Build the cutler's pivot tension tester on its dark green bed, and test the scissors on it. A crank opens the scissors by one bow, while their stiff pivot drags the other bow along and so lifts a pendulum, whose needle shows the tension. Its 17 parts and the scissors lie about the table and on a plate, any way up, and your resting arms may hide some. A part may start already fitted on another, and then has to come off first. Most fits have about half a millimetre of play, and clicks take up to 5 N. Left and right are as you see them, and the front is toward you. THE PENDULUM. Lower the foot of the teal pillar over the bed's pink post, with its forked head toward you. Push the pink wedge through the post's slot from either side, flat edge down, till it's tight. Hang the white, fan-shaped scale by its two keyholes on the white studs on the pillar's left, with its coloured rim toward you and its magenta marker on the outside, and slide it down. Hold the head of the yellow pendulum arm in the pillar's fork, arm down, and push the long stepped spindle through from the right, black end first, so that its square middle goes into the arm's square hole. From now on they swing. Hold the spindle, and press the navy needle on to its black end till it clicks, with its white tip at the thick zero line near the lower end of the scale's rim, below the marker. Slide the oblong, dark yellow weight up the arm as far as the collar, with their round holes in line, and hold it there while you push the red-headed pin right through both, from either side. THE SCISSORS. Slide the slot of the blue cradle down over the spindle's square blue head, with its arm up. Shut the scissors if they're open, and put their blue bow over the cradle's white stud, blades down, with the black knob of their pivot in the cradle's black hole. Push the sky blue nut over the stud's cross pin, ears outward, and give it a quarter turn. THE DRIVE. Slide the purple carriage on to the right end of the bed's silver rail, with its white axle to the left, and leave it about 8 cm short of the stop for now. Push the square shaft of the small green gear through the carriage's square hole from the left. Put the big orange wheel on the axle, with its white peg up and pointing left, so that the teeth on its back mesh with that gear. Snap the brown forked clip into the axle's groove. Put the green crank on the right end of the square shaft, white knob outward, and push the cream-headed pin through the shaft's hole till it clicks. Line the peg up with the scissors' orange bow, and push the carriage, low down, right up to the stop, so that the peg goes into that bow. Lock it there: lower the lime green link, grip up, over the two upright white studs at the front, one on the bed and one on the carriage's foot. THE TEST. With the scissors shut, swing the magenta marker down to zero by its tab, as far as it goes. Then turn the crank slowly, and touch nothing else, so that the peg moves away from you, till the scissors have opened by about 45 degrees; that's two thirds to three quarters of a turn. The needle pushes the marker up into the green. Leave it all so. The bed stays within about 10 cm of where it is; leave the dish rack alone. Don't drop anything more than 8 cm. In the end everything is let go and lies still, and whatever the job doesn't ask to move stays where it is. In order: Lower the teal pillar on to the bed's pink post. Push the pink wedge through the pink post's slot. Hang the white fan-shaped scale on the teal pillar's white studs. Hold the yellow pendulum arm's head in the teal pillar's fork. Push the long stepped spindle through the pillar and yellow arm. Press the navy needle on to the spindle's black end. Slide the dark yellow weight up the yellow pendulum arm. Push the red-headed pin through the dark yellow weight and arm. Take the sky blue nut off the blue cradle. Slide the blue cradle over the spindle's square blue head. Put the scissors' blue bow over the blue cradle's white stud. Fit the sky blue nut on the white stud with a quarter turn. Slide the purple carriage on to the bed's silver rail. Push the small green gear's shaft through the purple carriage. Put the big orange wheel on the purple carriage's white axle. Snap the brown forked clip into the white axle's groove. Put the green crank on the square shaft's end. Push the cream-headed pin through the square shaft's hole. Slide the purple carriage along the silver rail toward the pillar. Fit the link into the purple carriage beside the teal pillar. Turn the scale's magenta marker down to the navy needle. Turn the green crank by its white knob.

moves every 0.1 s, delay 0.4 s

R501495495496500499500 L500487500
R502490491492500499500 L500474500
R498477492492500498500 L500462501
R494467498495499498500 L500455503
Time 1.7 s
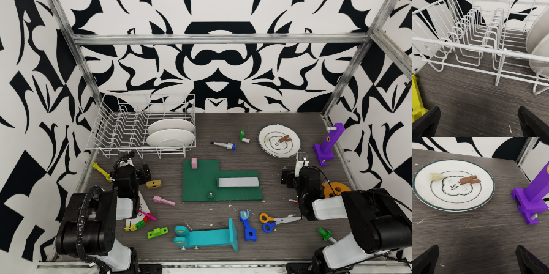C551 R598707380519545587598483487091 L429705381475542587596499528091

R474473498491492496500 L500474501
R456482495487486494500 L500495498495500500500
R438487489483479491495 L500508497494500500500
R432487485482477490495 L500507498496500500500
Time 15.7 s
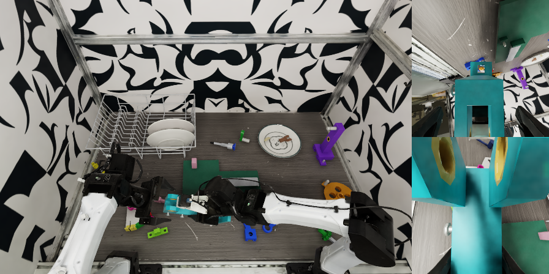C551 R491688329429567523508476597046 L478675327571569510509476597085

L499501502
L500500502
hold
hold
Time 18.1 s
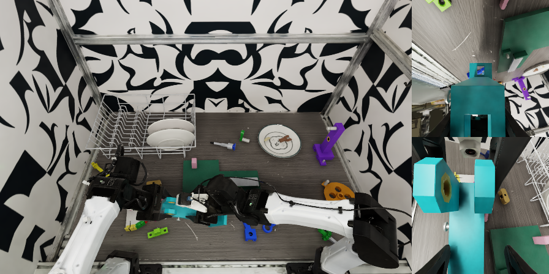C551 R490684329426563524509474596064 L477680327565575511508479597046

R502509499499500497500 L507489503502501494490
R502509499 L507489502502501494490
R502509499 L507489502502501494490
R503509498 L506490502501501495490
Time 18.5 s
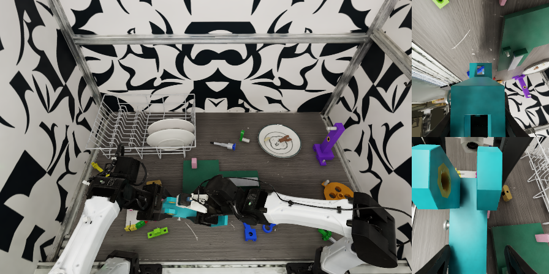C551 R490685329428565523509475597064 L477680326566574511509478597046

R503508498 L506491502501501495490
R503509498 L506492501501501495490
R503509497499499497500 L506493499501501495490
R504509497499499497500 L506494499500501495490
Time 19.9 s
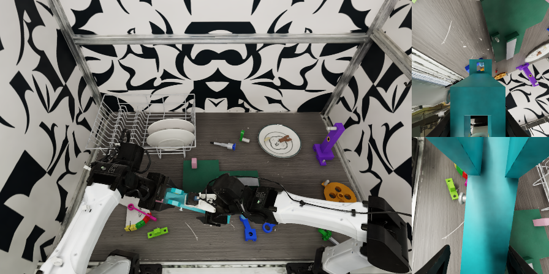C551 R500684329434571524510476597064 L481669331566575509526466591046

R563451487500493504500 L477506519510515534490
R554448495503496507500 L476506520510515535490
R543445502506499510500 L476505522511514536490
R523458499506497509500 L477505525512514536490
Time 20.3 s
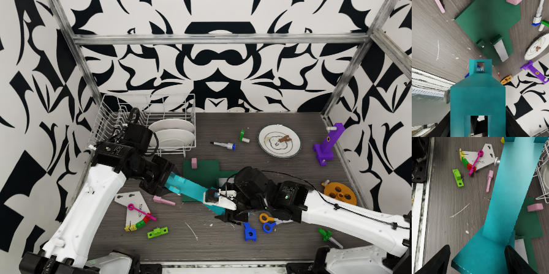C551 R515675326435574520507479598064 L481662341555582514545456578046

R509471495505496507500 L477506526513514537490
R499480492504495506500 L478507528514513537490
R497481493504495507500 L478507530515513537490
R496480496505496507500 L479508532517513537490
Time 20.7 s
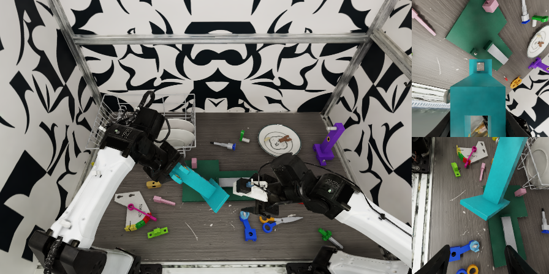C551 R533664328435572523511479597064 L484656347545588517564455563046

R496479496505496507500 L480507534518512537490
R496480497505497507500 L482509536520512538490
R497483499504499506500 L483509538521511537490
R498490501503499504500 L485511539522511537490
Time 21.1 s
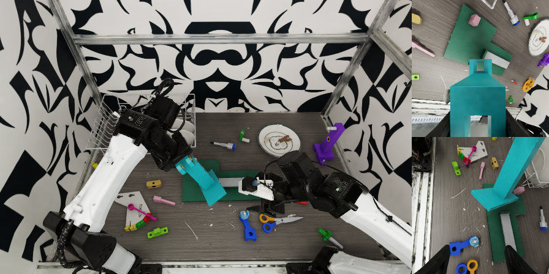C551 R535663327434572522509480597064 L488652354534591523580459544046

R498496502 L486511542523510536490
R498499502 L487512541523508533490
R499500502 L487511540523506531490
L484512537522504529490
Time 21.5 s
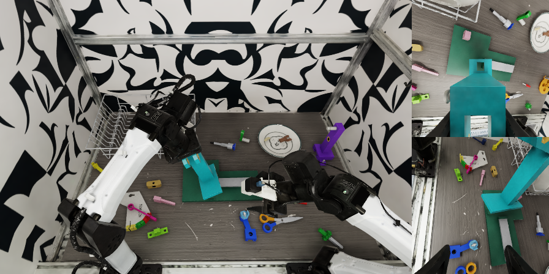C551 R534658326430568522508477597064 L493652359525592530592468524046

L482515535520502528490
L476523535515498527490
L472526537511494525490
L469522534511492524490
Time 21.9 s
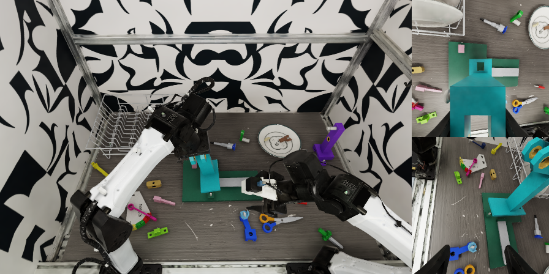C551 R534657326429567522507476597064 L499654364520590538597476505046

L468516529511492522490
L466510525512492522490
L465507523512492521490
L465508522512491521490
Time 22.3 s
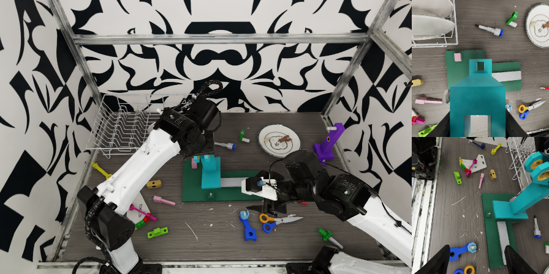C551 R534657326429567522508476597064 L502659368518590540598481497046

L465508521511491521490
L465506520511491521490
L467500519511491519490
L470497518511491517490
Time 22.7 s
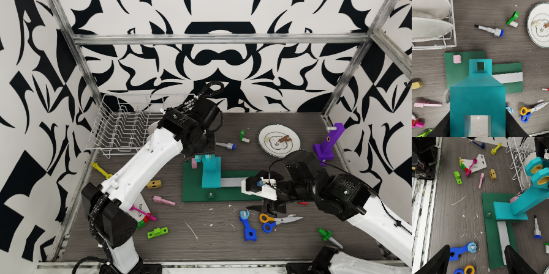C551 R534657326429567522507476597064 L502660369518590540598481496046

L474496516510492515490
L477497514509492513490
L479497511507493512490
L481497510506494510490
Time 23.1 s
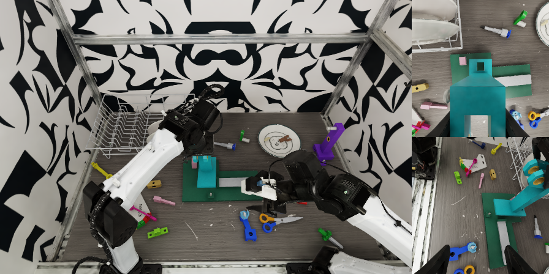C551 R534657326429567522507476597064 L500662371513590542599487497046

L484497508506494509490
L486497506505495508490
L488497505504496506490
L492498503503497505490
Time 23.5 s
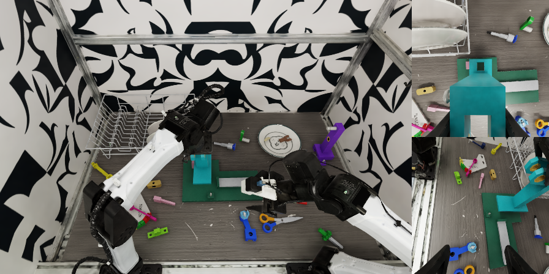C551 R534657326429567522507476597064 L497662373507589545600492499046

L495499501502498503490
L497499500
hold
hold
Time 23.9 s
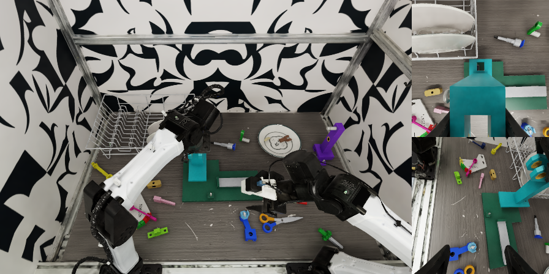C551 R534657326429567522507476597064 L495662374501587549600498502046

hold
hold
L498502500496500500490
L496505500492500500490
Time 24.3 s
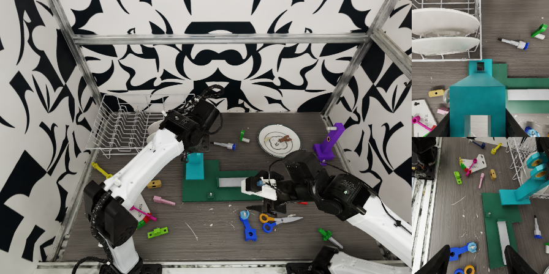C551 R534657326429567522508476597064 L493662375498587550600500503046

L497505500491500499490
L499504499493500498490
L501502497496501497490
L504499495497502497490
L504499496498502497490
L504498496498502497490
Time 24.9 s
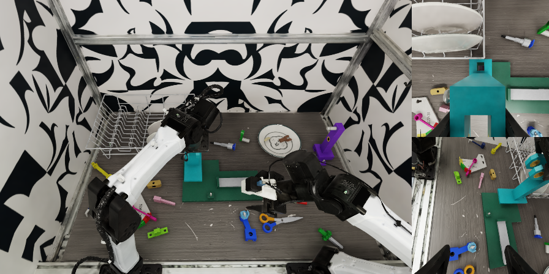C551 R534657327429567522508476597064 L492664376496589545600502505046

L504498496498502497490
L504498496498502497490
L504498496498502497490
L503498496498502498490
L502498497
L501497498
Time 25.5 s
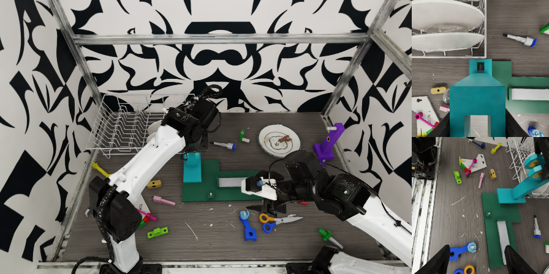C551 R534657327429567522508476597064 L492664376496589545600502505046

L500497499
L500496500
L500497501
L500498501
